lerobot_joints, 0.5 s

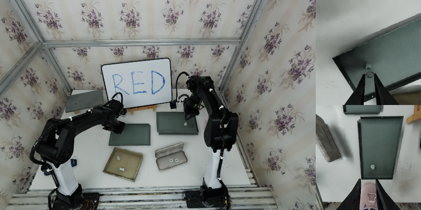R joints 4 117 111 -85 -11 -85, 378 -237 152, -1 21 -98, 100 0 -1, 27. L joints -25 108 73 -42 1 0, 357 145 45, 21 -10 -97, -39 -92 0, 16. Camera -146 -66 863, 65 -2 -76, -2 -100 0
{"right_j1.pos": 3.7, "right_j2.pos": 117.2, "right_j3.pos": 110.7, "right_j4.pos": -84.5, "right_j5.pos": -11.3, "right_j6.pos": -85.0, "right_grip.pos": 30, "left_j1.pos": -24.7, "left_j2.pos": 108.1, "left_j3.pos": 73.1, "left_j4.pos": -41.7, "left_j5.pos": 0.8, "left_j6.pos": -0.5, "left_grip.pos": 18}

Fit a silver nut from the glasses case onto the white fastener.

{"right_j1.pos": 3.7, "right_j2.pos": 117.2, "right_j3.pos": 110.7, "right_j4.pos": -84.5, "right_j5.pos": -11.3, "right_j6.pos": -85.0, "right_grip.pos": 31, "left_j1.pos": -24.5, "left_j2.pos": 109.5, "left_j3.pos": 72.5, "left_j4.pos": -39.7, "left_j5.pos": 0.8, "left_j6.pos": -0.2, "left_grip.pos": 12}
